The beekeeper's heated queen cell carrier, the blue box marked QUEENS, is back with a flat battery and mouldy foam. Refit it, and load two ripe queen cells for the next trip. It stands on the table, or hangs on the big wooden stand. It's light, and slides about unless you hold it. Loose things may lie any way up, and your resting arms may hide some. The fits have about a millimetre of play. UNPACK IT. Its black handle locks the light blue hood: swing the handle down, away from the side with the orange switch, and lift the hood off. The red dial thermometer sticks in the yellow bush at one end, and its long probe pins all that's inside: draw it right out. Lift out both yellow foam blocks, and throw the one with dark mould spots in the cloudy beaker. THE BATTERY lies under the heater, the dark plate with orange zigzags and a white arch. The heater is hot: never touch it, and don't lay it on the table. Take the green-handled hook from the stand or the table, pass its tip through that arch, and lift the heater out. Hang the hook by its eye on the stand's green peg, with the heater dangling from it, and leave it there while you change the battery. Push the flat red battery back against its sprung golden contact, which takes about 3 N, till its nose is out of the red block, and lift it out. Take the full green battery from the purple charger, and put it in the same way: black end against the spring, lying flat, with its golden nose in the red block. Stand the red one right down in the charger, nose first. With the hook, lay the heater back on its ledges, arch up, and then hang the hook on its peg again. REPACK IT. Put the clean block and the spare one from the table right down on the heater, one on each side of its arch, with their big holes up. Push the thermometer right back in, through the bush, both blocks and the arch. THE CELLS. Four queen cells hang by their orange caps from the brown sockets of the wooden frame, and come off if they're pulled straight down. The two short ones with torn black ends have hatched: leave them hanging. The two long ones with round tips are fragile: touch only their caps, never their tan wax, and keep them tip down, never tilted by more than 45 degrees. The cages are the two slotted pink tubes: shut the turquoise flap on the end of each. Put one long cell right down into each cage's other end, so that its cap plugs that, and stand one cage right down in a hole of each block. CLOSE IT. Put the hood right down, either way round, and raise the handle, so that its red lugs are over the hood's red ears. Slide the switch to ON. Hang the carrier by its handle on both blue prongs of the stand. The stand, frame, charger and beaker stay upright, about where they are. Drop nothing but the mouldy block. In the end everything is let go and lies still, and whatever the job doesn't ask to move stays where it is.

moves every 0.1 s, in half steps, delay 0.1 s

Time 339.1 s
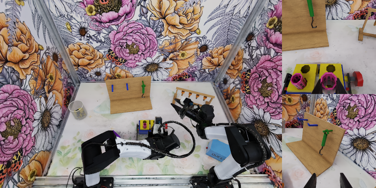C550 R544674377425501567564475572033 L519691350498536593600501502019

L501496498
hold
L501496498
hold
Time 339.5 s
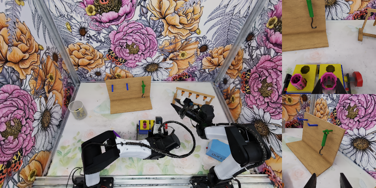C550 R544674377425501567564475572033 L519691350498536593600501502019

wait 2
L508494529501504498490
L519494556501508498490
L518496554501508498490
L517506564500508500490
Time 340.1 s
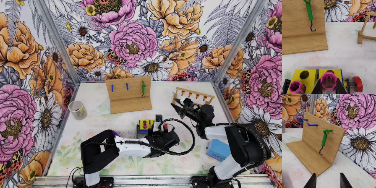C550 R544674377425501567564475572033 L520689354499535594600500501019

L517522569498508504490
L518530558496508504490
L513528569496506503490
L515524574497506501490
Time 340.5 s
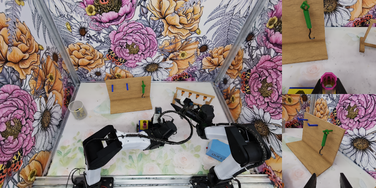C550 R544674377425501567564475572033 L520688364499534594600500501019

L515522561
L509530563498502499490
L507538559500502500490
L510550534
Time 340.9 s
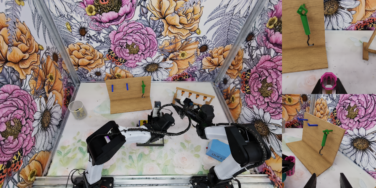C550 R544674377425501567564475572033 L520688374498533594600499503019

L507560508496504503490
L512552479495506502490
L511546465494508504490
L510542467494506504490
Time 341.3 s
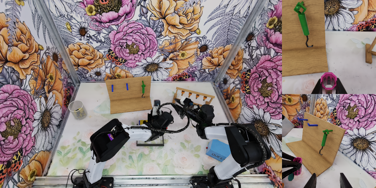C550 R544674377425501567564475572033 L520691377497532595600500503019

L506536478495504502490
L500526491
L496524496
L496524496
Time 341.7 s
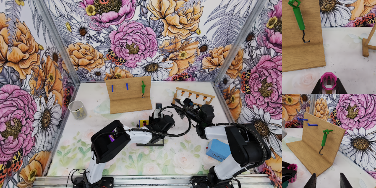C550 R544674377425501567564475572033 L521693374499533594600501501019

L496524496
L495524488
L494520481
L496514476
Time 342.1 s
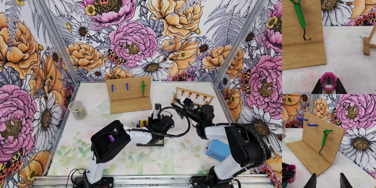C550 R544674377425501567564475572033 L520695373499535594600501501019

L503506472
L505496471
L503492470
L503496470
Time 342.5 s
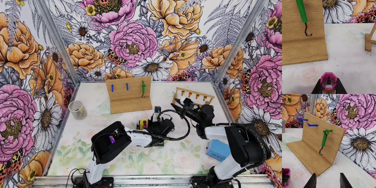C550 R544674377425501567564475572033 L520697370498534594600501502019

L503500472
L501506476
L500508478
L497504483
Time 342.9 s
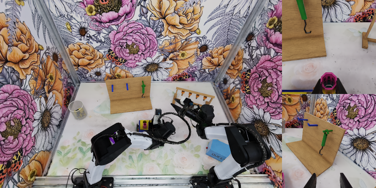C550 R544674377425501567564475572033 L521697367499534594600500501019

L496502489
L496498494
L496498494
L492488489498498504490
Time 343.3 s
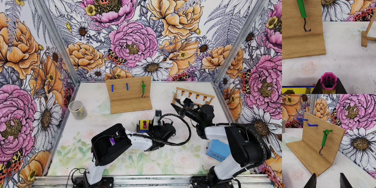C550 R544674377425501567564475572033 L521698365499535594600500501019

L487478485497496505490
L487476471498496504490
L490476466
L493482465
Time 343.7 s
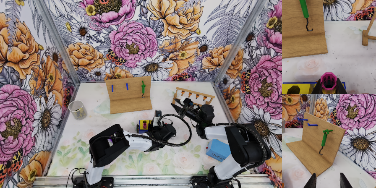C550 R544674377425501567564475572033 L520696363498535593600501501019

L490492475
L492494480
L493494483
L498490481501500503490
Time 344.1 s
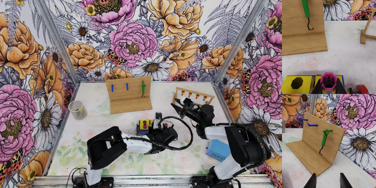C550 R544674377425501567564475572033 L520695359498536593600501502019

L498486481
L498486481
L498486481502500501490
L498490486
